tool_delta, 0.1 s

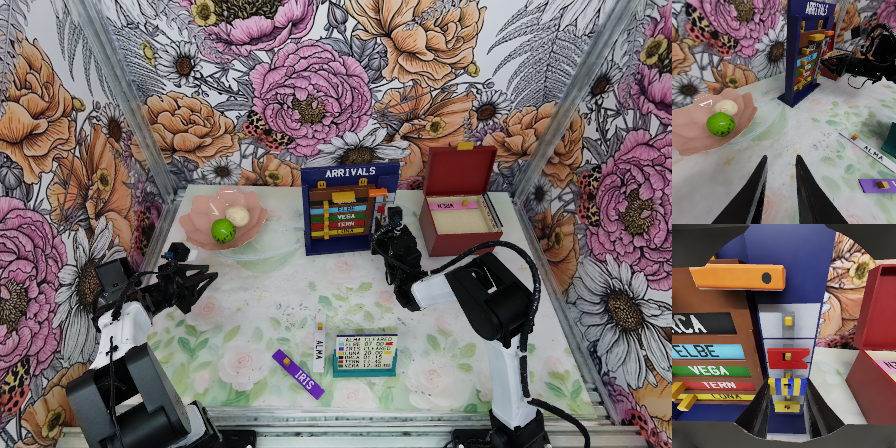R 145 753 655, -13 6 99, 99 -1 13, 35. L -274 710 455, 62 35 71, 75 0 -66, 26. Camera 887, 1 76 65, 100 -2 0

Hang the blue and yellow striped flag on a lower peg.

R499500503500500499496 L500500500500500500501
